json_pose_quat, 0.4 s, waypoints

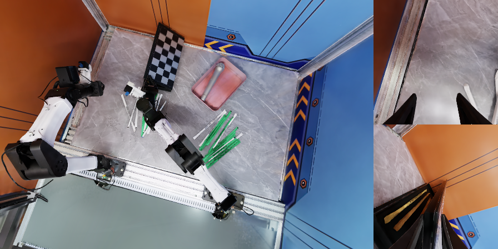R 469 201 103, 95 32 -5, 20 -45 87, 26. L 363 433 114, 48 13 -87, 26 -97 0, 59. Camera 164 -76 900, 16 4 -99, 25 -97 0
{"right": {"position": [0.469, 0.201, 0.103], "rotation": [0.246, 0.561, 0.461, 0.642], "gripper": 0.026}, "left": {"position": [0.363, 0.433, 0.114], "rotation": [0.034, -0.958, -0.125, -0.257], "gripper": 0.059}}

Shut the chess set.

{"right": {"position": [0.475, 0.204, 0.060], "rotation": [0.313, 0.508, 0.585, 0.550], "gripper": 0.050}, "left": {"gripper": 0.060}}
